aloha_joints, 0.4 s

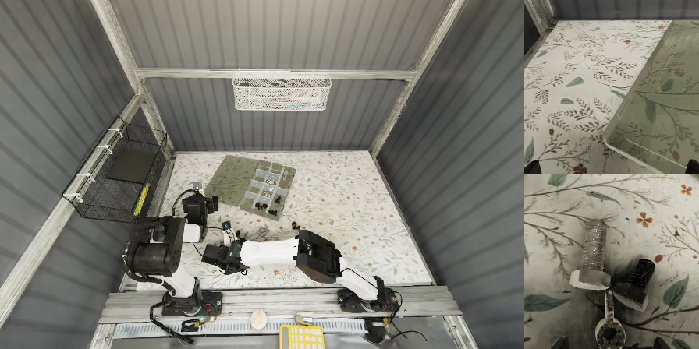R joints 78 138 106 -42 37 55, 206 173 20, 63 8 -77, 25 -96 11, 54. L joints -2 93 25 43 -13 0, 399 326 81, 89 19 -42, 16 -98 -9, 94. Camera -129 71 877, 63 -1 -77, -2 -100 0
[-0.039, 1.622, 0.436, 0.755, -0.224, -0.005, 1.00, 1.355, 2.414, 1.844, -0.727, 0.652, 0.966, 0.58]

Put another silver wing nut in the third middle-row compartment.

[-0.039, 1.622, 0.436, 0.755, -0.224, -0.005, 1.00, 1.353, 2.420, 1.847, -0.716, 0.657, 0.968, 0.58]
